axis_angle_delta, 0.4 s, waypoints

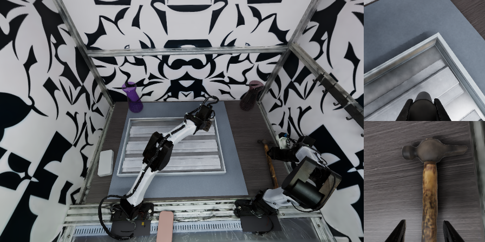R 258 -462 64, 45 8 -89, -12 -98 -16, 43. L 466 -94 89, 54 -33 -77, -53 -85 -1, 23. Camera -101 72 880, 60 -2 -80, -3 -100 0

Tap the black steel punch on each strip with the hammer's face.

right position: 0.0 0.0 0.0; gripper: 4.4
left position: 0.1 -2.3 -1.8; rotation: 0.03 -0.04 -1.00 10.2; gripper: 0.9
